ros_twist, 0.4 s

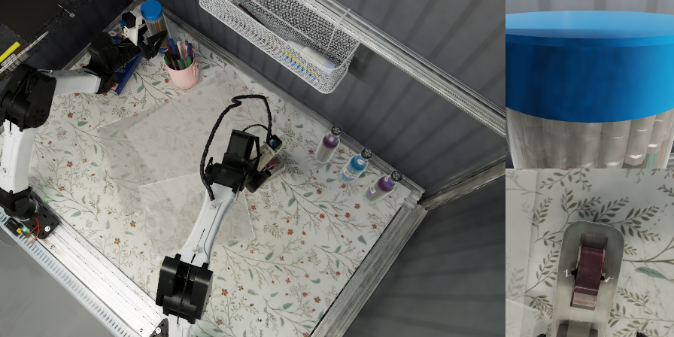R 499 -166 109, 51 -10 -86, -19 -98 1, 45. L 657 361 118, 99 -13 -2, -13 -99 0, 58. Camera 244 -343 1120, 23 18 -96, 62 -78 0

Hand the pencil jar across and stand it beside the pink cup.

right_twist: {linear: {x: 0.003, y: -0.002, z: 0.000}, angular: {x: 0.00, y: -0.01, z: -0.01}}
right_gripper: {position: 0.045}
left_twist: {linear: {x: 0.000, y: -0.001, z: 0.000}, angular: {x: 0.00, y: 0.01, z: 0.00}}
left_gripper: {position: 0.017}
